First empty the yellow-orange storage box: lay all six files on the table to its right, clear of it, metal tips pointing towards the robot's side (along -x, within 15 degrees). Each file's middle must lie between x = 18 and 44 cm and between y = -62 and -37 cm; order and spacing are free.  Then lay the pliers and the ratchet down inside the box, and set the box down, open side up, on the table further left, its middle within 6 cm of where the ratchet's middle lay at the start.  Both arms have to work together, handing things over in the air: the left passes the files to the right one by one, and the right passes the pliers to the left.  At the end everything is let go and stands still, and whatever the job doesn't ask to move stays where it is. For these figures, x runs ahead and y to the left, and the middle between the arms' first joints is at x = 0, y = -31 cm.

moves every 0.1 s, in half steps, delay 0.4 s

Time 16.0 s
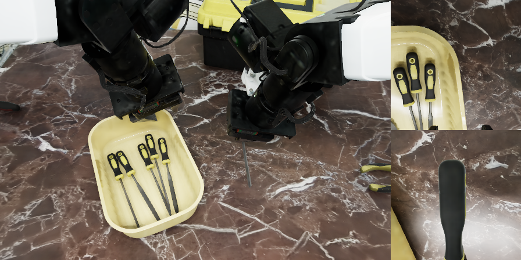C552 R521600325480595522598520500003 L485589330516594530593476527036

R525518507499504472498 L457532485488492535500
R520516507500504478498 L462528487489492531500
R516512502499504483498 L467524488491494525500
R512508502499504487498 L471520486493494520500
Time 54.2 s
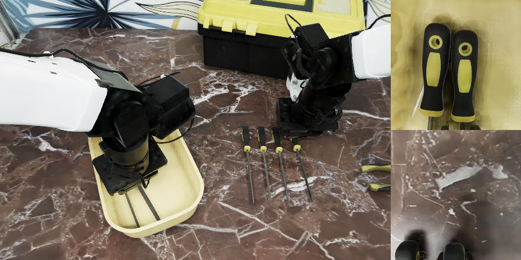C552 R551618340501597523600500498014 L471617314485597520583501556019

hold
hold
hold
R499464498 L500454500
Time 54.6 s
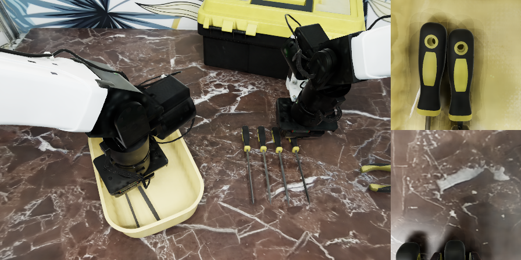C552 R551618340501597523600500498023 L471617314485597520583501556003

R497428499501500502500 L499406498
R479396496500498511515 L512364502503504492498
R460368497504496520515 L523338503508506484498
R440380486503494529509 L535368496509514475498
R426406472499492535500 L546410490509518468498
R441442468494492528500 L535454486502516473498
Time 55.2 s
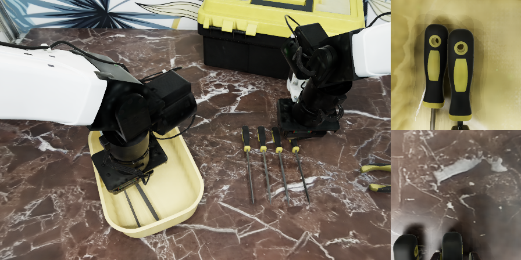C552 R551614339501598521600500498029 L472609315485597520583501556003

R437448472496492532500 L550470490506520467498
R428438478498492538500 L564476498511522459498
R438438486502494532500 L556478499511518463498
R432430487506492534500 L568470507513520458498
